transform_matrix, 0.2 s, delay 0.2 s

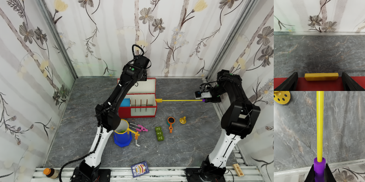R 414 -401 137, 16 11 -98, 99 1 16, 15. L 533 65 245, 68 1 -73, 1 -100 -1, 79. Camera -123 75 891, 63 -2 -77, -1 -100 1
right matrix: -0.028 0.987 0.160 0.414 0.994 0.010 0.111 -0.401 0.108 0.162 -0.981 0.137; gripper: 0.015
left matrix: 0.731 0.012 0.683 0.533 0.003 -1.000 0.014 0.065 0.683 -0.008 -0.730 0.245; gripper: 0.079

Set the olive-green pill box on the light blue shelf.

right matrix: -0.027 0.987 0.161 0.414 0.994 0.009 0.111 -0.401 0.108 0.163 -0.981 0.137; gripper: 0.001
left matrix: 0.731 0.025 0.682 0.517 0.011 -1.000 0.025 0.062 0.682 -0.011 -0.731 0.261; gripper: 0.080
